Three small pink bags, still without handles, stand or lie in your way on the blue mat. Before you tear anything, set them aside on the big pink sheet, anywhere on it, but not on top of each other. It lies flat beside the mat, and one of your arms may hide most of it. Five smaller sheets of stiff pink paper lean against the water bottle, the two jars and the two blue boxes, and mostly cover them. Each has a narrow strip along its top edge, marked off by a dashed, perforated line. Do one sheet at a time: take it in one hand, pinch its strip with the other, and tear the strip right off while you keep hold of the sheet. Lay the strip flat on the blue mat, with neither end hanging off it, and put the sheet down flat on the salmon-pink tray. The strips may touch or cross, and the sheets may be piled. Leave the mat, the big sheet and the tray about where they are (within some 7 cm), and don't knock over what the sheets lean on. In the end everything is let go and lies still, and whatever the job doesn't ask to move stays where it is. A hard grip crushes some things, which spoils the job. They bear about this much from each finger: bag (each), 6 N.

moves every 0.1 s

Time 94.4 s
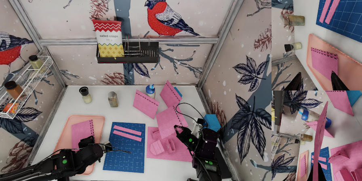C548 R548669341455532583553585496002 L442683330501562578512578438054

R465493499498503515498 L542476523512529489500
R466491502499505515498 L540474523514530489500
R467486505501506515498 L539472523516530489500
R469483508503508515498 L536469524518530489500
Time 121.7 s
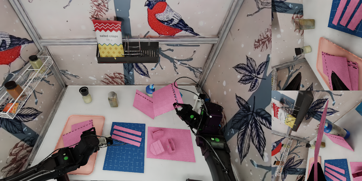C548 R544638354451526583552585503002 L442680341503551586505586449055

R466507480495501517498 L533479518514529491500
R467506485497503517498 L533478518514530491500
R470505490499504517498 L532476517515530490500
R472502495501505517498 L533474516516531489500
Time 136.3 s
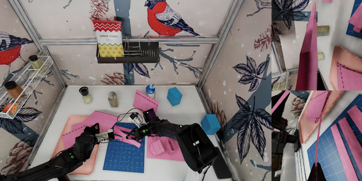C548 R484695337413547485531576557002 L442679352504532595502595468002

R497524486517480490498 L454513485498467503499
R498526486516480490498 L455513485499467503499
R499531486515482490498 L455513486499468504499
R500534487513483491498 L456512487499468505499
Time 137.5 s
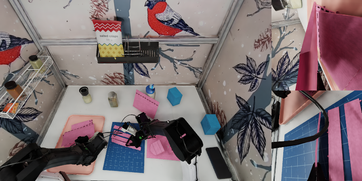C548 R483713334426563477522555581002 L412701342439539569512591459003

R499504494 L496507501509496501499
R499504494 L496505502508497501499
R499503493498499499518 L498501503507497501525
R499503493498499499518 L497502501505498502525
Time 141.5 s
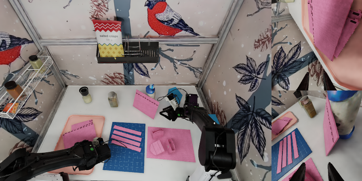C548 R538682374423551540559532574041 L417690326440554559521582447026

R501483499503501503500
R501483499503501503500
R501483499503501503500
R501483499503501503500
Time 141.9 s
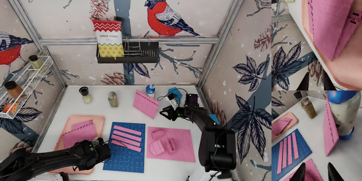C548 R538681374423550540559532574041 L417690326440554559521582447026

R501485499503501503500
R500491499
R500498499
hold
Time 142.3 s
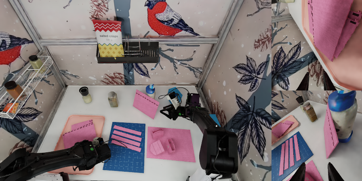C548 R538677374422547542559531575041 L417690326440554559521582447026

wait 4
R502508511
R504515522
R503521531
R500523536
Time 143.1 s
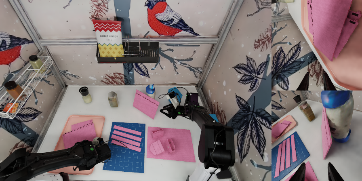C548 R539682378422547541559533574041 L418690326440554559521582447026

R490520533500500500500
R481518530
R476516525
R476515523
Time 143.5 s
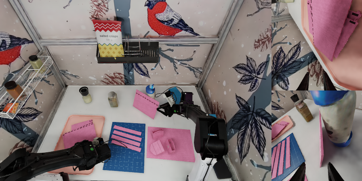C548 R534688385421546540557535574041 L418690326440554559521582447026

R482513521502502498500
R487510521502502498500
R491509518502502497500
R492508516502502497500
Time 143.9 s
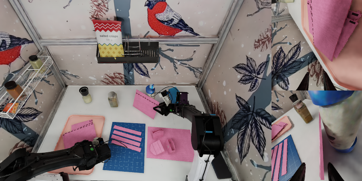C548 R530690388421546540557534574041 L418690326440554559521582447026

R493508513501502497500
R494507512
R496507510
R498506510
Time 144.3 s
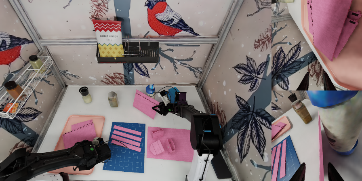C548 R529691389421546541558534574041 L418690326440554559521582447026

R498506509
R498506509
R498506508501501498460
R499505506501501498460
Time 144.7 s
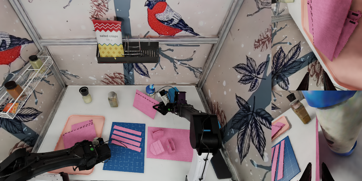C548 R528692391422547541559533574011 L418690326440554559521582447026

R499503503500501499480
R500502502
R500502502
R501502501
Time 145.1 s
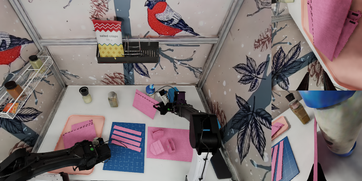C548 R528692391422547542559533574002 L418690326440554559521582447026

R498497497
R496491494
R491481487
R487471480
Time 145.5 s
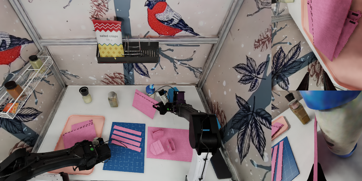C548 R527691391423548542560532573002 L418690326440554559521582447026

R484460473 L511495506502507497529
R484454471 L523489512503515493529
R485453471 L532484517505520490515
R486458470 L536481520507523489500
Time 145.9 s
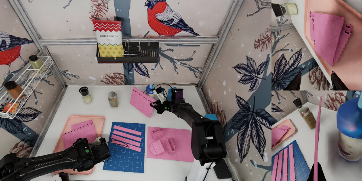C548 R521678385423546543559529575002 L423688329453557567521581446055

R486463469495502504498 L537482522507524490500
R486465468492504507498 L538483522507525491500
R489472470488508512498 L536485521507526492500
R491477474485512516498 L535488520507527493500
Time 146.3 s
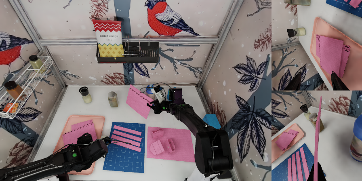C548 R516669377421544543560538570002 L434682334477556580516583446055

R493483480485514518498 L535488520507527493500
R494483486486515520498 L535487521508527492500
R495482490488515521498 L535486521509528492500
R495480491489516522498 L535485520510529492500
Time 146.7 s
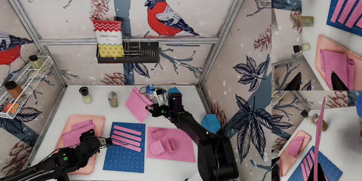C548 R513670373421539547561560552002 L441680338500553585507585447055

R495478491490516522498 L534483519512530492500
R495477491490516522498 L534481518513531491500
R495476491491516523498 L533479518514531491500
R495477490491516523498 L534477517515532490500
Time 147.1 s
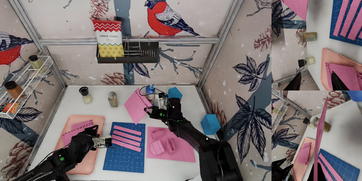C548 R511669369422532554554577533002 L446678344523547585500587452055

R493479486491516523498 L535475517516532489500
R493478484491516523498 L534475515517533489500
R492477482492516523498 L534475514517533489500
R492477481492517524498 L533474512518534489500
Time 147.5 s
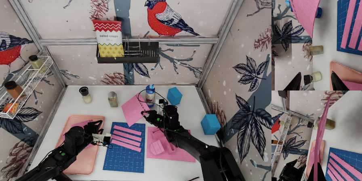C548 R506668363424525560542590515002 L452676350546538580495591459055

R492479481492517524498 L532472510518534488500
R492481482491518524498 L531469508520534488500
R494481485492518523498 L529468506520532488500
R497481488493517521498 L526467504519530489500
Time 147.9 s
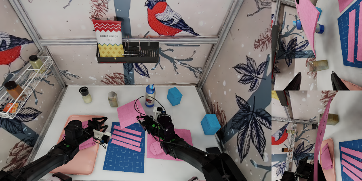C548 R499668355428520567525597498002 L458677354569529567494594465055

R501482491495516519498 L522464503519526489500
R506483496498513514498 L516463502518519491500
R506485497499511513498 L513466501516516493500
R506485497500509511498 L510471501514513494500
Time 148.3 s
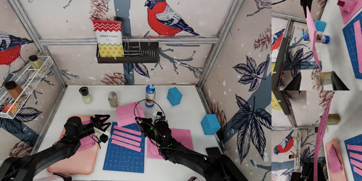C548 R498667354434517573513599490002 L462672356581519556496597474055

R503486493499508511498 L508476503513512494500
R502487492499507510498 L506480503511511495500
R502487492499507510498 L506480503511511495500
R503488493500507510498 L506479503511511495500
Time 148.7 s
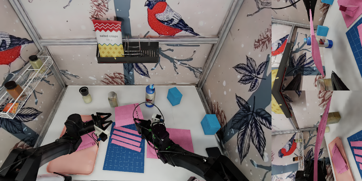C548 R496666351436515575506599485002 L464670357586514549497598479055

R505489495501506508498 L504481501510509496500
R507489497502505506498 L502484499508506497500
R508488499503504505498 L500485498507504497500
R507488498503502504498 L500487499506503497500
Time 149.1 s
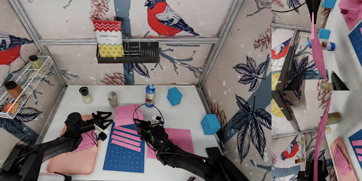C548 R496666351439514578502599483002 L465669357588511546497598482055

R506489497503502503498 L499488500506502498500
R505489497503501503498 L499489500505502498500
R504491498503501503498 L499491500504501498500
R502495499 L500493500503501499500
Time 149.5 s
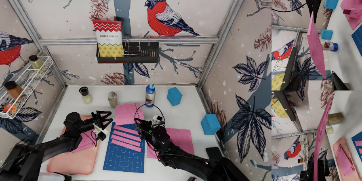C548 R497664351439511579499599485002 L465666357589507545499599486055

L500497500
hold
hold
hold
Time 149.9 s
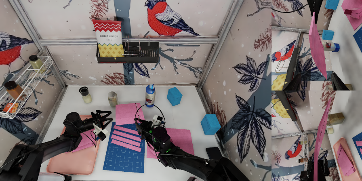C548 R497663350439510579498599486002 L465665357589506544499599488055

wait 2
L510503507
L521504513498499499500
L526504517
L527501516
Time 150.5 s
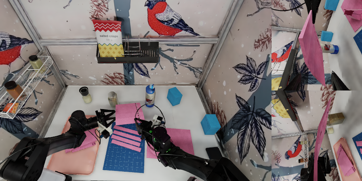C548 R497663350439510579498599486002 L471668361590508543499599485055

L519498514
L515498512501497500500
L511499509
L510500507
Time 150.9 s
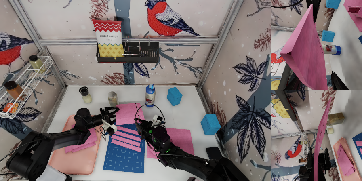C548 R497663350439510579498599486002 L476667364590507544499599485055

L508501505
L507501504
L505501502
L504501501
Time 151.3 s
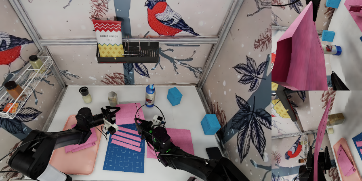C548 R498663351440510579498599486002 L477667365590507544499599485055

L504501501
L503501501
L503500501500499500460
L502500501500499500460
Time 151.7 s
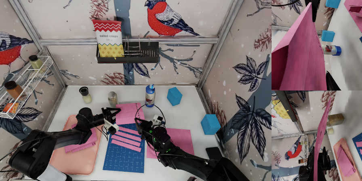C548 R498663351440510579498599486002 L477668365589508544499599485026

L501499501500499499465
L501500501500499499485
R499498499
R499496500
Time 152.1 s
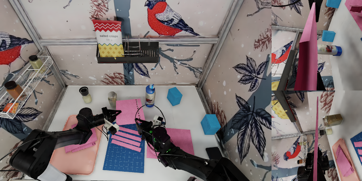C548 R498665351440511579499599485002 L478667365589507544500599485002

R499496500
R498496500
R498496500501499501540
R498496500501499501540
R499497500501500500526
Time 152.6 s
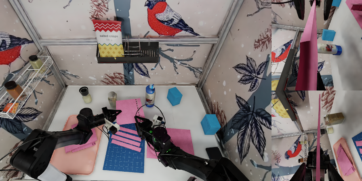C548 R497664350439510578498599486040 L478668366588507546500599484002

L499499498
L500500497
L500500497
L500500498
R508503502500494500500 L500500498
R514505502499488500500 L500500498
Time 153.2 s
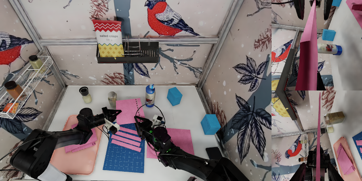C548 R497663350438510578498599486041 L478668366588507546501599485002

R519508503499482501500 L500500498
R517511499499477501500
R509514501500474501500
R503517506499473500500
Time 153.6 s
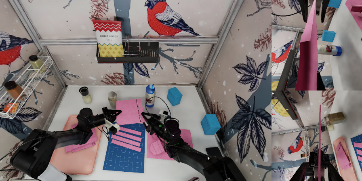C548 R507666356427509568498599484041 L478668365589507545500599485002

R496513512500478500500
R492500513503483501500
R492494511505487501500
R495497506504491501500
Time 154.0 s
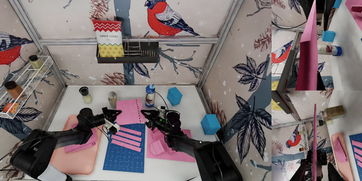C548 R506667361418509557499598483041 L478668365589507545500599485002

R499501507502495500500
R499503507501497500500
R500503510
R501504511
